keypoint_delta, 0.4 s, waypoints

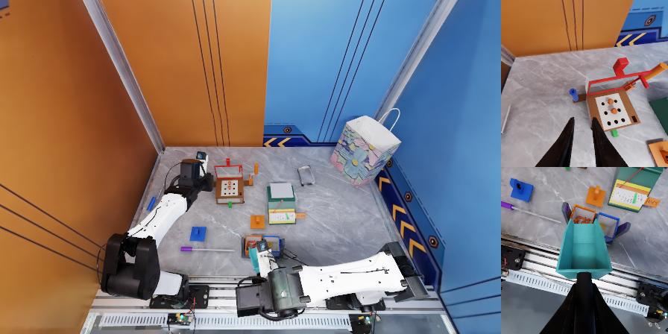R 51 705 155, -7 90 43, 96 -5 27, 17. L -185 695 533, 13 62 77, 99 0 -16, 24. Camera 879, 0 76 64, 100 0 0

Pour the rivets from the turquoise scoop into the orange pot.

R513522588530455573498457555 L500500501504501497496501499
